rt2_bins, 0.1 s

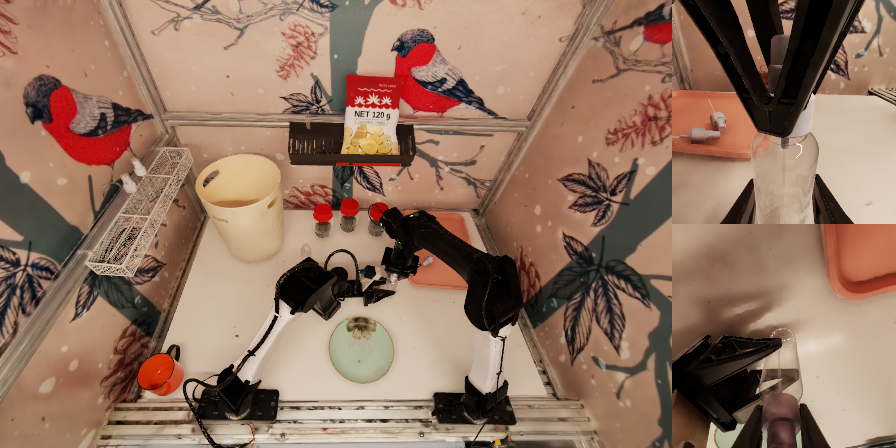R 336 -121 119, 0 3 -100, -32 -95 -3, 25. L 336 -116 49, 6 -100 2, -100 -6 -1, 35. Camera -153 78 916, 66 -1 -75, 1 -100 3

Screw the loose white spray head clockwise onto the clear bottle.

0 128 128 128 128 130 86 218 128 128 128 128 128 128 218
